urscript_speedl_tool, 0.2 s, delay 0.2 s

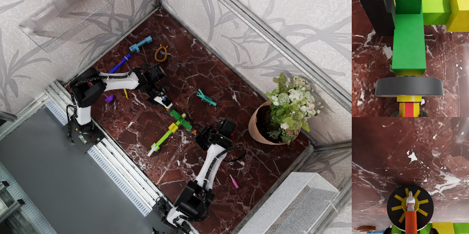R 108 1091 153, -39 86 34, -68 -3 -73, 31. L -50 1131 299, 54 67 -51, -68 0 -73, 17. Camera 1166, 0 98 21, 100 0 0

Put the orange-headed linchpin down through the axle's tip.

speedl(in_tool([0.003, -0.001, -0.006, 0.00, 0.02, 0.01]), a=5) # right
rq_move(168) # right
speedl(in_tool([0.009, -0.010, -0.009, 0.03, 0.05, 0.02]), a=5) # left
rq_move(155) # left
